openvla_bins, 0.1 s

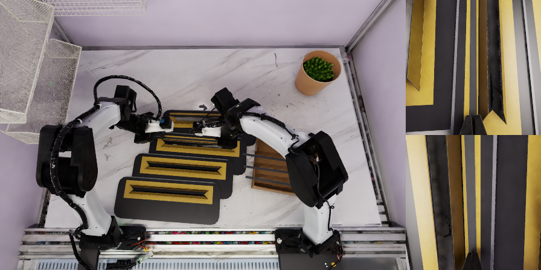R 61 17 887, -25 33 91, 8 -93 36, 0. L -148 2 892, 60 32 73, -7 93 -35, 0. Camera 863, 0 -34 -94

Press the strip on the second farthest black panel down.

128 128 128 128 128 128 0 128 128 128 128 128 128 0
